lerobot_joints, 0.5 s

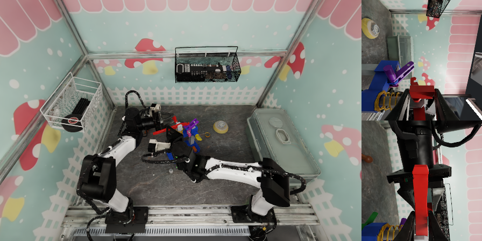R joints 67 97 68 23 46 -77, 302 98 296, 93 36 -6, 10 -11 99, 17. L joints -10 91 57 36 67 -92, 372 88 295, 24 -97 2, 0 2 100, 33. Camera -115 47 883, 63 -1 -78, -1 -100 0
{"right_j1.pos": 66.8, "right_j2.pos": 97.3, "right_j3.pos": 68.0, "right_j4.pos": 23.2, "right_j5.pos": 45.7, "right_j6.pos": -77.1, "right_grip.pos": 18, "left_j1.pos": -9.9, "left_j2.pos": 91.2, "left_j3.pos": 56.6, "left_j4.pos": 35.8, "left_j5.pos": 67.0, "left_j6.pos": -91.5, "left_grip.pos": 35}

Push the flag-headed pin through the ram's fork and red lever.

{"right_j1.pos": 66.8, "right_j2.pos": 97.5, "right_j3.pos": 68.0, "right_j4.pos": 23.6, "right_j5.pos": 45.4, "right_j6.pos": -77.2, "right_grip.pos": 4, "left_j1.pos": -10.6, "left_j2.pos": 92.7, "left_j3.pos": 57.7, "left_j4.pos": 36.9, "left_j5.pos": 70.8, "left_j6.pos": -91.5, "left_grip.pos": 21}
